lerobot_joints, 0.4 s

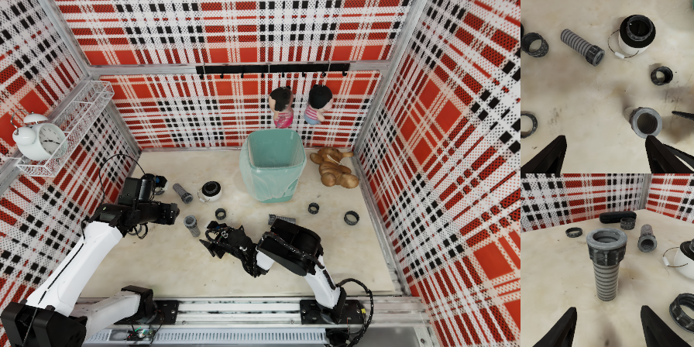R joints 60 119 40 65 0 0, 247 124 65, 48 85 -23, 87 -50 0, 63. L joints -10 63 56 -50 1 0, 283 252 181, 54 -11 -84, -18 -98 1, 72. Camera -129 -86 890, 63 1 -78, 0 -100 -2
{"right_j1.pos": 60.4, "right_j2.pos": 118.9, "right_j3.pos": 40.3, "right_j4.pos": 65.4, "right_j5.pos": 0.0, "right_j6.pos": -0.3, "right_grip.pos": 66, "left_j1.pos": -10.2, "left_j2.pos": 62.8, "left_j3.pos": 56.2, "left_j4.pos": -49.8, "left_j5.pos": 0.7, "left_j6.pos": -0.3, "left_grip.pos": 75}

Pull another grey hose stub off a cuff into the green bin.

{"right_j1.pos": 60.5, "right_j2.pos": 119.9, "right_j3.pos": 42.2, "right_j4.pos": 64.6, "right_j5.pos": -0.1, "right_j6.pos": -0.4, "right_grip.pos": 65, "left_j1.pos": -10.1, "left_j2.pos": 62.8, "left_j3.pos": 56.1, "left_j4.pos": -49.6, "left_j5.pos": 0.6, "left_j6.pos": -0.2, "left_grip.pos": 75}
